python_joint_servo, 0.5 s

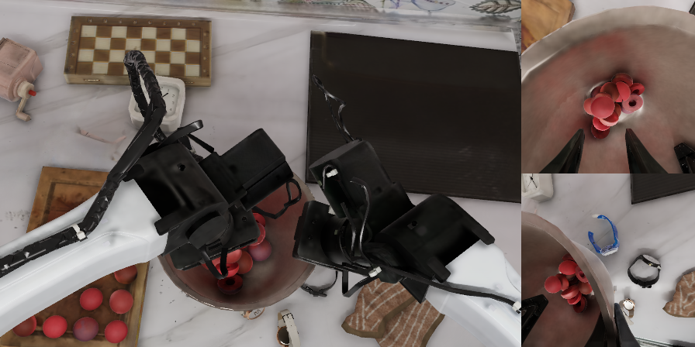R joints 33 72 59 -54 -3 47, 232 -138 159, 30 26 -92, -18 -93 -32, 8. L joints -56 106 96 -67 -4 -76, 237 -19 160, 19 -13 -97, 34 -92 19, 46. Camera -4 -7 863, 42 -9 -90, -4 -100 8
right.servo_j([0.576, 1.251, 1.024, -0.938, -0.049, 0.824])
right.gripper.move(0.008)
left.servo_j([-0.971, 1.854, 1.671, -1.162, -0.072, -1.328])
left.gripper.move(0.046)

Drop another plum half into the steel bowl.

right.gripper.move(0.000)
left.servo_j([-0.936, 1.814, 1.788, -1.368, -0.052, -1.277])
left.gripper.move(0.047)
